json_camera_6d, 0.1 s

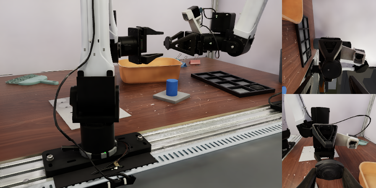R 94 -158 817, -95 11 -31, -32 -33 89, 40. L 53 -154 799, 87 -15 46, -1 -95 -30, 59. Camera 266, 0 -95 -32
{"right": {"position": [0.094, -0.158, 0.817], "rotation": [0.003, -0.939, -0.345, -0.324, -0.327, 0.888], "gripper": 0.040}, "left": {"position": [0.053, -0.154, 0.799], "rotation": [-0.488, -0.257, 0.834, -0.005, -0.955, -0.297], "gripper": 0.059}}

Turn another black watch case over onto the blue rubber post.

{"right": {"position": [0.094, -0.158, 0.817], "rotation": [0.003, -0.939, -0.344, -0.322, -0.326, 0.889], "gripper": 0.035}, "left": {"position": [0.063, -0.157, 0.804], "rotation": [-0.488, -0.257, 0.834, -0.005, -0.955, -0.297], "gripper": 0.060}}
